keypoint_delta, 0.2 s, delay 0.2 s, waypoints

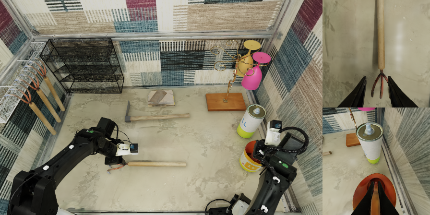R 376 728 351, 18 66 73, 97 0 -24, 9. L -210 814 335, 37 93 5, 3 4 -100, 45. Camera 906, -4 80 60, 100 5 0

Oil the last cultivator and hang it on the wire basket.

R500501500510500498491500502 L502507498506495493507501484
